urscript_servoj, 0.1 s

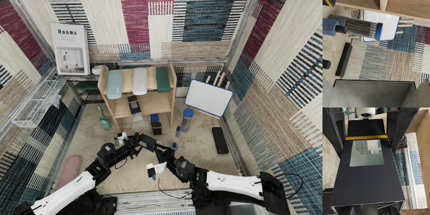R joints 71 56 26 25 29 -79, 197 -23 245, 76 65 -9, 17 -7 98, 32. L joints -38 55 27 20 14 -96, 249 55 235, 59 -79 -15, 21 -3 98, 61. Camera -83 -31 900, 64 -4 -77, -6 -100 0
servoj([1.2305, 0.9695, 0.4478, 0.4345, 0.5023, -1.3801]) # right
rq_move(167) # right
servoj([-0.6653, 0.9633, 0.4707, 0.3533, 0.2438, -1.6683]) # left
rq_move(88) # left

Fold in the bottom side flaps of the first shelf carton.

servoj([1.2267, 1.0132, 0.4707, 0.4403, 0.5076, -1.3829]) # right
rq_move(170) # right
servoj([-0.6588, 0.9634, 0.4714, 0.3511, 0.2437, -1.6684]) # left
rq_move(95) # left
